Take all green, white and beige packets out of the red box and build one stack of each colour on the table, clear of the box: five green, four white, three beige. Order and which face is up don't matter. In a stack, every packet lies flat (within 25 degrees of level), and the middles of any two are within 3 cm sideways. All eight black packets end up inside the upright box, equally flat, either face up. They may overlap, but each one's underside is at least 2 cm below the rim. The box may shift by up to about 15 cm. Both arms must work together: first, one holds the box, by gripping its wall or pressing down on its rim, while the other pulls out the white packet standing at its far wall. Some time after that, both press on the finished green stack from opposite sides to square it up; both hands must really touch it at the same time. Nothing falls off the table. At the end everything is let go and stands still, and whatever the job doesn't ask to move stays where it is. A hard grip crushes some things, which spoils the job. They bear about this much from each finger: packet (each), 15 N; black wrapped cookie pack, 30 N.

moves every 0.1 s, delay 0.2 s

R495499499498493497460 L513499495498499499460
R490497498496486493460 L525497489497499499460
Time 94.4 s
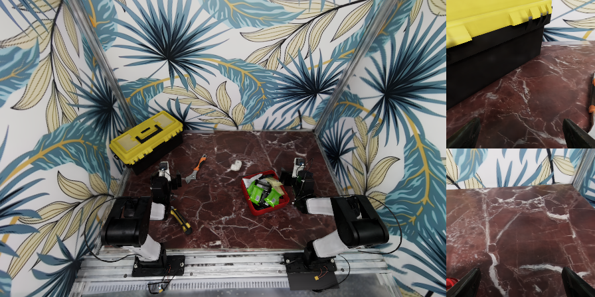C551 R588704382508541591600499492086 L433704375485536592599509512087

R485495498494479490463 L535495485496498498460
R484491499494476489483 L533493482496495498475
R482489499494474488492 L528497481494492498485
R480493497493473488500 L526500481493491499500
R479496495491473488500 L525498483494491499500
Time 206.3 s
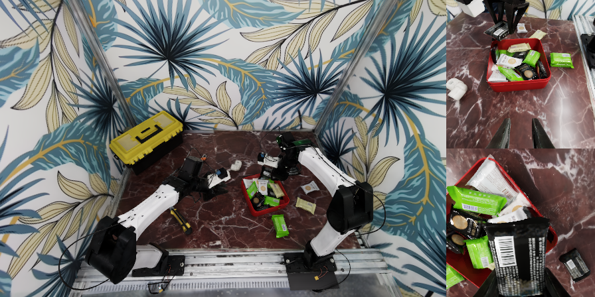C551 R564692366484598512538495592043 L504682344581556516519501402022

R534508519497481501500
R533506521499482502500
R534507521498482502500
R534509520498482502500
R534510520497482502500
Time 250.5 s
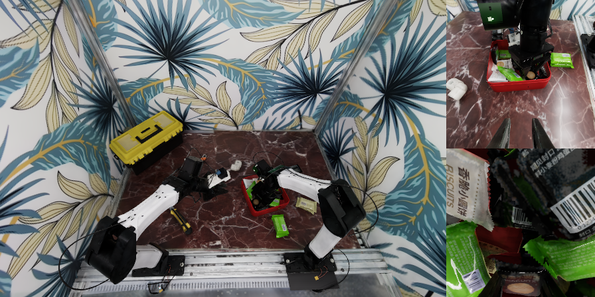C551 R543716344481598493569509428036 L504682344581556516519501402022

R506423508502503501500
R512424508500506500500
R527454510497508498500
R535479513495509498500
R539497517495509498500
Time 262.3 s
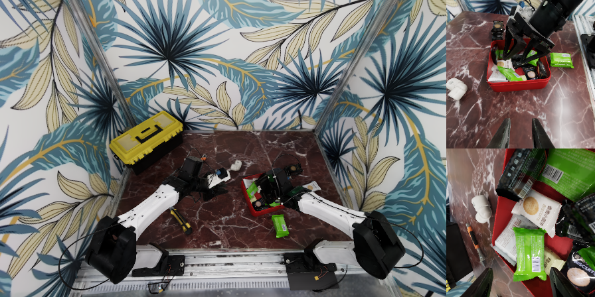C551 R543703356465578552550562440060 L504682344581556516519501402022

R498514501
R499515500
R499515500
R499515500
R499516500
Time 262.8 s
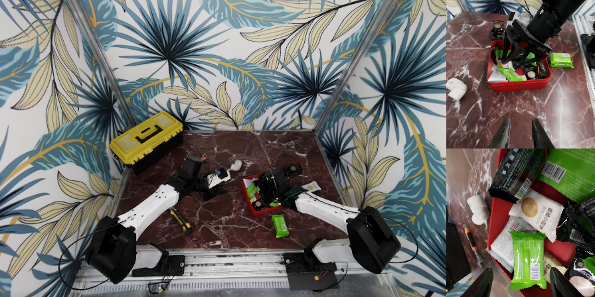C551 R542706357465578552550562440060 L504682344581556516519501402022

R498515501
R499515500
R498515501
R498515502
R498514502
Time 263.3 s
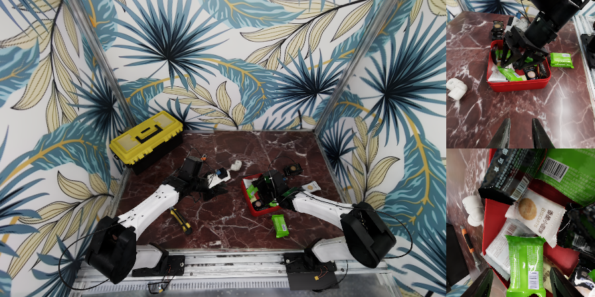C551 R541709358465578552550562440060 L504682344581556516519501402022

R498514502
R497513502
R498512502
R497513502
R497513503
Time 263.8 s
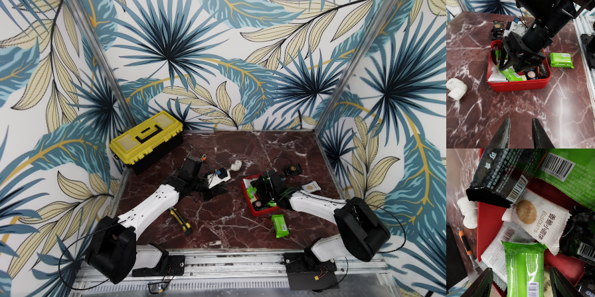C551 R540712359465578552551562440060 L504682344581556516519501402022

R498511502
R498509502
R499506501
R499506501
R499507500
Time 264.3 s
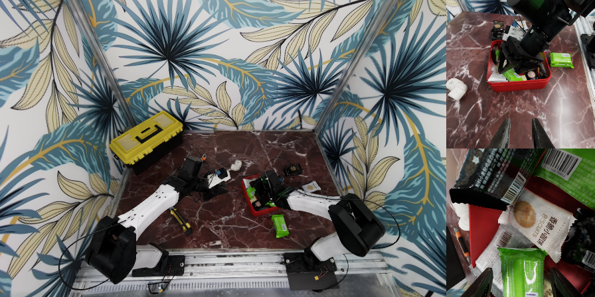C551 R539714360465578551551562440060 L504682344581556516519501402022

R499507500499501499495
R500507500499501499495
R500506500499501499495
R501506499498501499495
R501504499499501500495
